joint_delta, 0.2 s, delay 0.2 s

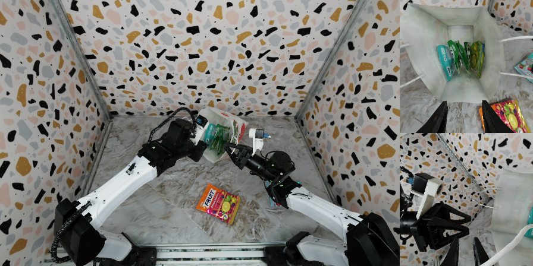R joints 28 70 34 43 -26 43, 304 -54 312, 58 81 11, 66 -39 -64, 19. L joints -38 81 76 -30 1 0, 334 38 288, 62 -52 -58, -63 -77 2, 41. Camera -126 62 895, 64 -2 -76, -1 -100 2

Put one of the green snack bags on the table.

R499505498501502523498 L522583529533554483501
